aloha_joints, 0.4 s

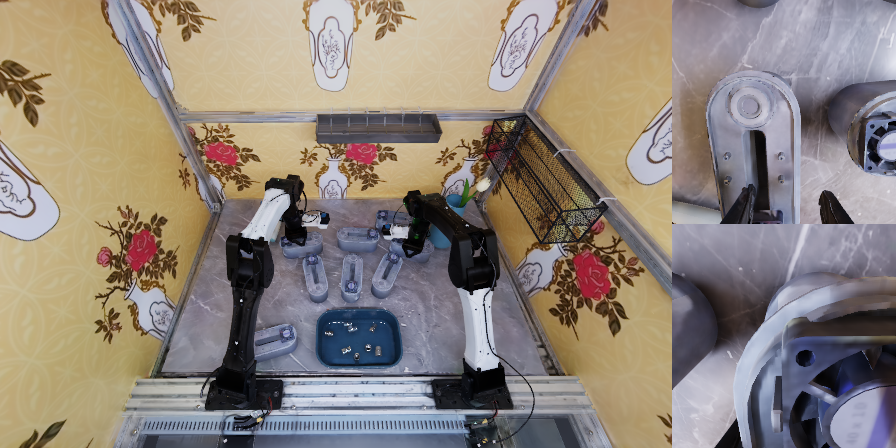R joints 11 135 115 -71 -3 -57, 443 -210 43, -2 4 -100, 93 -37 -3, 34. L joints -12 139 135 -84 9 70, 459 178 106, 1 -16 -99, -99 -14 1, 41. Camera -135 48 886, 64 1 -76, 0 -100 -1
[-0.216, 2.418, 2.347, -1.463, 0.164, 1.213, 0.45, 0.190, 2.354, 2.004, -1.236, -0.048, -1.001, 0.37]

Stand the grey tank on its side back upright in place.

[-0.216, 2.418, 2.346, -1.463, 0.164, 1.213, 0.45, 0.178, 2.250, 2.098, -1.383, -0.028, -0.875, 0.38]
